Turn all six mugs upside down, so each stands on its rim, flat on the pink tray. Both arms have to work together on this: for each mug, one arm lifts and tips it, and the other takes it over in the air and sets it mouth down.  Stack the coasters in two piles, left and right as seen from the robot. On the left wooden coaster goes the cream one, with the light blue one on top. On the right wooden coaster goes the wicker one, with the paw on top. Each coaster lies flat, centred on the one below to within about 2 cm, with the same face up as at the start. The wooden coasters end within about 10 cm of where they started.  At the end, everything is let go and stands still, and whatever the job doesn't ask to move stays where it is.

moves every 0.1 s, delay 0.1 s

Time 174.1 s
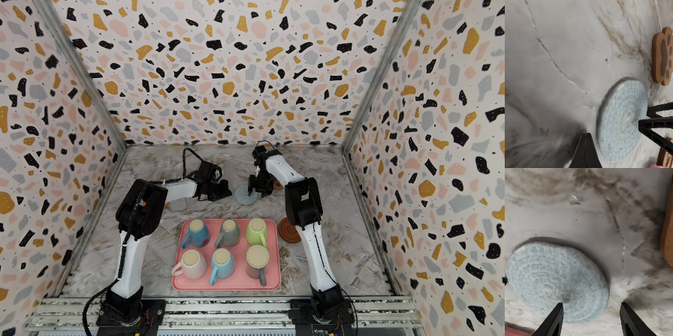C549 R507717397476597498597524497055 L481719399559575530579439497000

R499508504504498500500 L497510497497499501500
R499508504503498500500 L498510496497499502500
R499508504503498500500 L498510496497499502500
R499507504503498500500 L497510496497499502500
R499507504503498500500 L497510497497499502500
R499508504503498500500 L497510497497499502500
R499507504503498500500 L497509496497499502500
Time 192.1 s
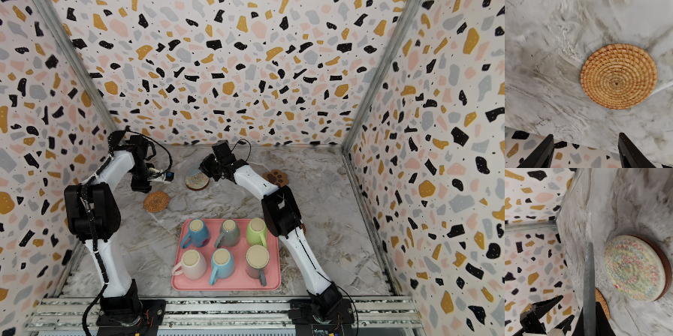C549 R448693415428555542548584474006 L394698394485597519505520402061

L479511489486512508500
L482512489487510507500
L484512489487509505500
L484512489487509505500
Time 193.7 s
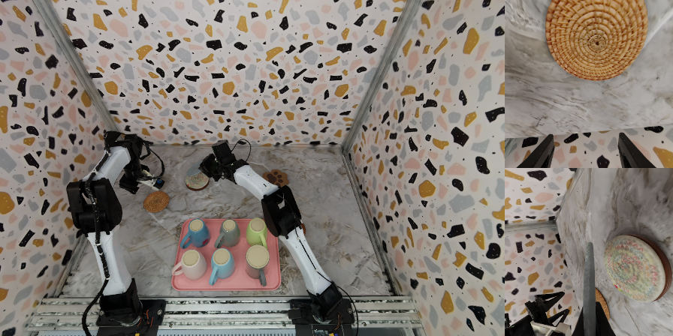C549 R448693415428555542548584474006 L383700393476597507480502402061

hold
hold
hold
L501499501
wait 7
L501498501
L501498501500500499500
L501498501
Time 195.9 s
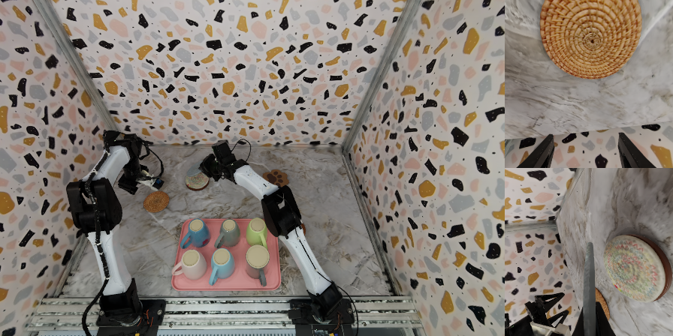C549 R448693415428555542548584474006 L383699392476597506480501402061

hold
hold
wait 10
R495513498
R490527495498501500494
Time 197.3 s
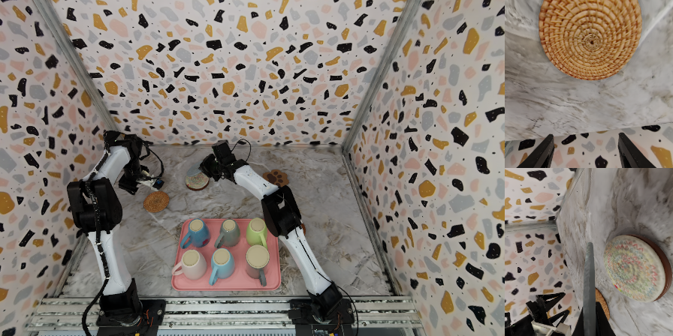C549 R447693415428555542548584474006 L383700392476597505480500402061

R486540493
R488532495
R492523499
R497512503501502503494
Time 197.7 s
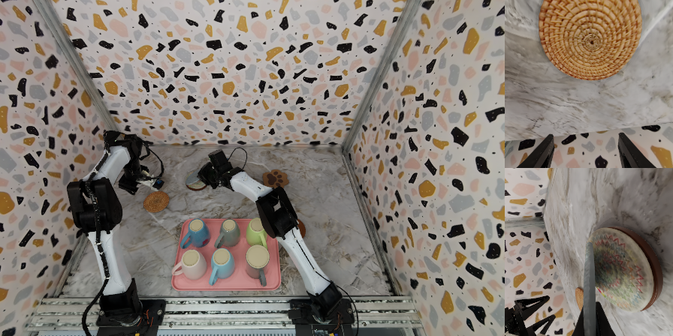C549 R444704412428557540550582472006 L383700392476597505480500402061

R500514503
R501516502
R503515501497502500540
R503514501497502499540
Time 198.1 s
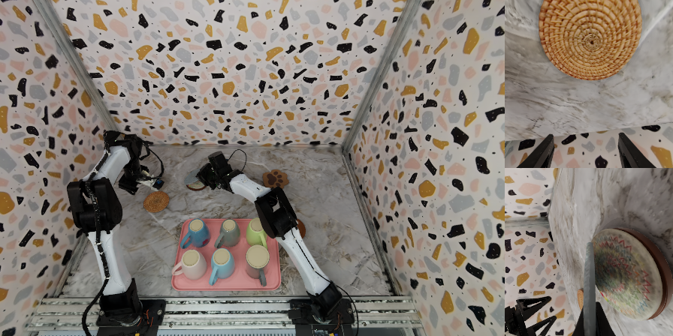C549 R443705413427554542547584475011 L383700392476597505480500402061

R503513501497501499538
R503508501498501500511
R503503501498501500506
R502502500
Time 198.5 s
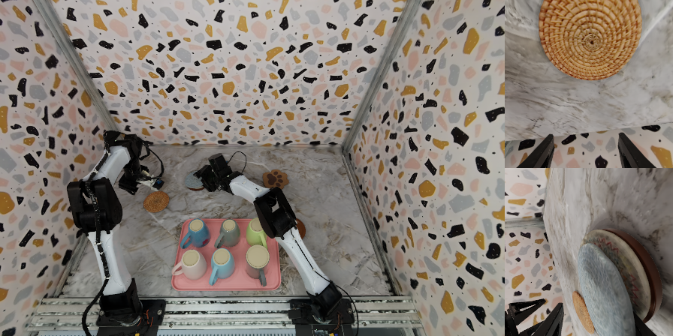C549 R443708413428555541548583473054 L383700392476597505480500402061

hold
hold
R502496501498501497500
R503492501497500493500
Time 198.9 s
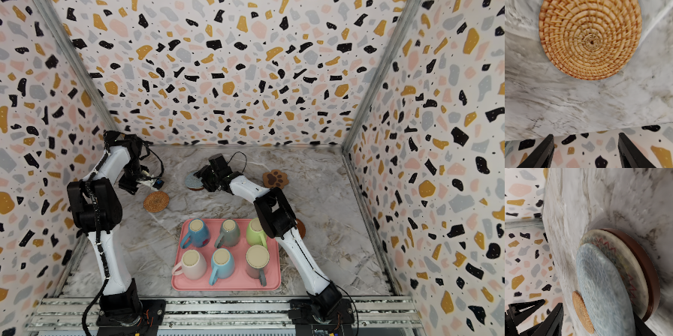C549 R443708412428555541548583472055 L383700392476597505480500402061

R507493499494500488500
R511496496493500485500
R518504490491500481500
R524513485489499479500
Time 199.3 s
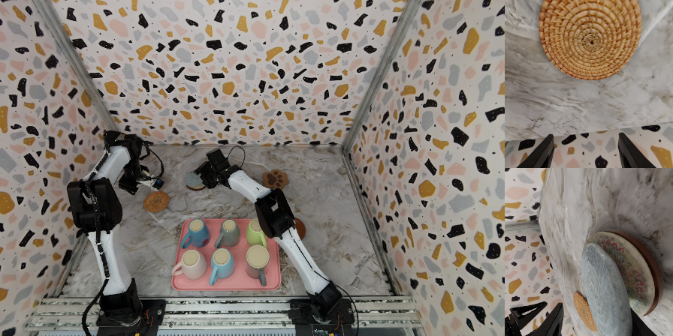C549 R444704413432562540553578468055 L383700392476597505480500402061

R531511482489499480500
R536505480490500482500
R535487482493500487500
R534464487497500493500
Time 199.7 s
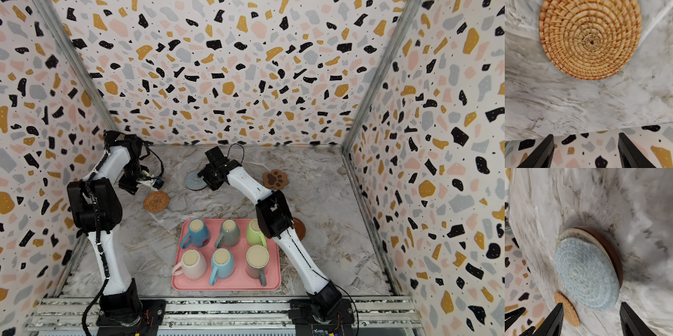C549 R450709409444577532566564460055 L383700392476597505480500402061

R526449494
R530441496509496498537
R536447493513493496537
R535460490513492494520
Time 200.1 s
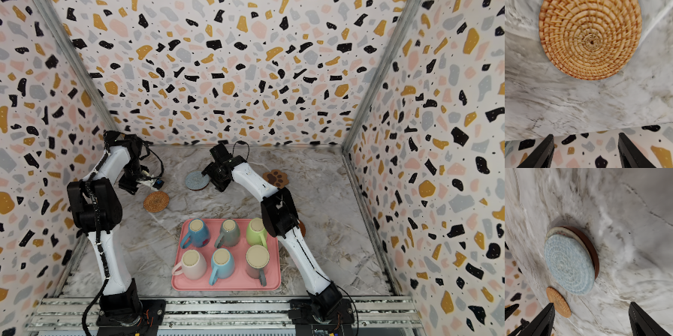C549 R459704405449581529570559459081 L383700392476597505480500402061

R535461494516490494500
R535460497518489494500
R538460494519488493500
R541458494519488493500
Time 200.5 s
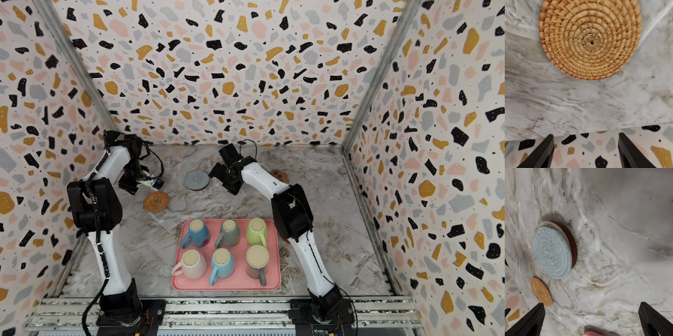C549 R471700400454583531578555469091 L383700392476597505480500402061

R541456494520487493500
R540458494520487492500
R541461493519487491500
R541463492518487490500
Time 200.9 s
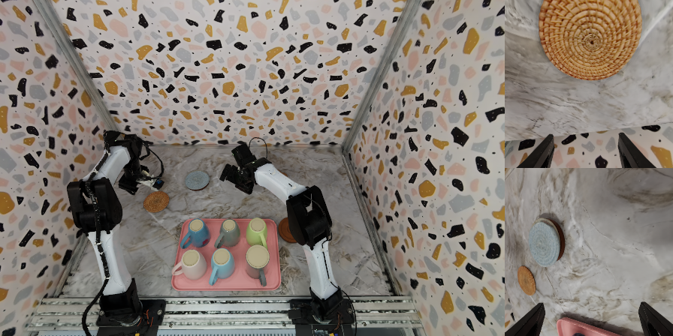C549 R483694396457583536585551485091 L383700392476597505480500402061

R540465491517487490500
R541466491516486489500
R542466489516486488500
R542468488515486488500
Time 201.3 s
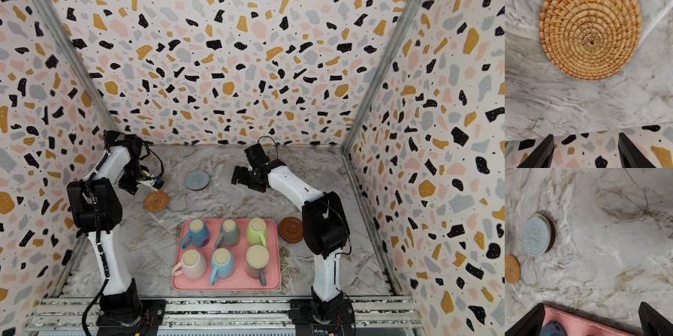C549 R495688393461582541590543501091 L383700392476597505480500402061

R544471485514487487500 L500509500
R545472484513486486500 L500517501
R544475483511487486500 L500525500
R544475482510486485500 L500531498
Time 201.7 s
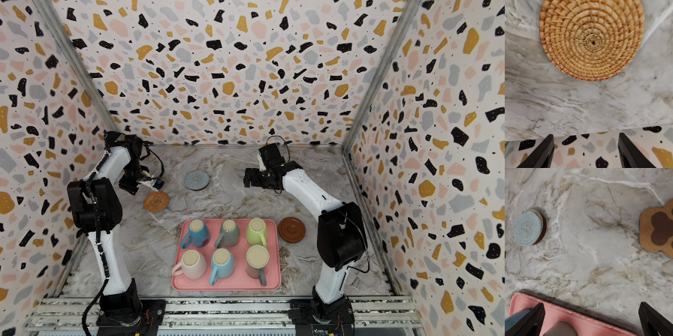C549 R508681389465581547594531516091 L383701393476597506480501402061

R545476481510486485500 L500534499
R544478480509486485500 L500534499
R542480479508487485500 L499531499
R537482480507488486500 L499527499
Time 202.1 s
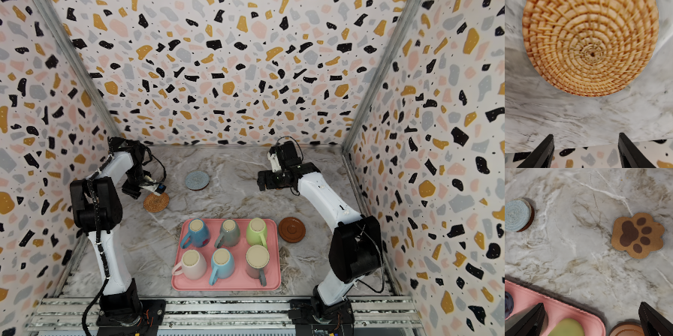C549 R521676386470581551594517528091 L383709392476597505480501402061

R531484481505488487500 L499523498
R527487483504490489500 L499520498
R523489485503491491500 L499519496
R516491487502494494500 L500517495
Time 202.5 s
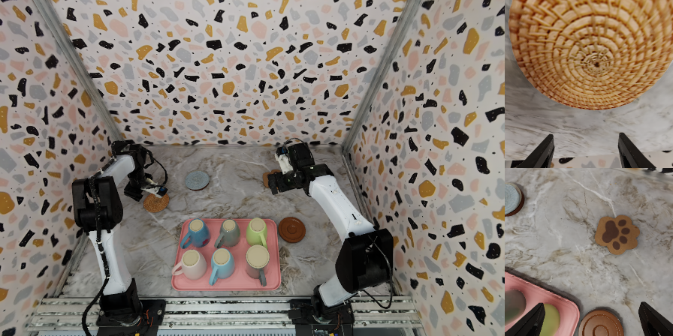C549 R530672382475581553593505537091 L383713393476597507480502402061

R509492489501496496500 L500519494
R504494490501497498500 L500520494
R504494491 L500521494
R503493492 L500520494
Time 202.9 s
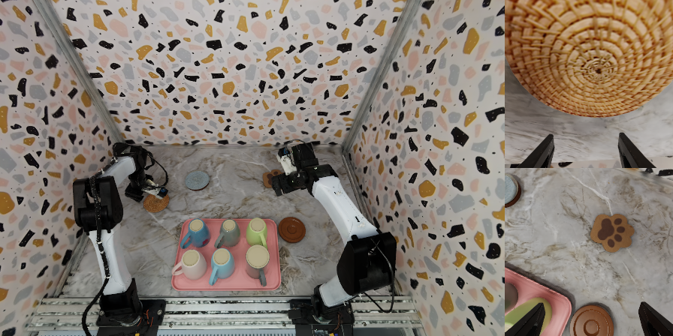C549 R532672381476582552591501541091 L383715393476597507480502402061

R503492493 L500520494
R503492494 L499520494
R502496496 L499520494
R502500498 L500517494
